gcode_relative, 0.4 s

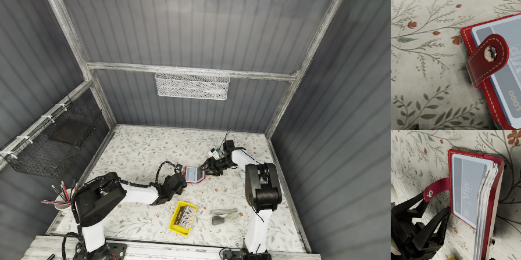R 370 -117 79, -4 79 -62, 1 -62 -79, 42. L 337 27 16, 72 -14 -68, -26 -96 -8, 56. Camera -78 -69 843, 70 1 -71, 5 -100 3

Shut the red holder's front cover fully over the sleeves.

T1 G91 G1 X0.0 Y0.0 Z0.0 A0.0 B0.0 C0.0 S42.5
T2 G91 G1 X-1.7 Y-1.2 Z-3.0 A0.6 B0.5 C0.7 S55.7
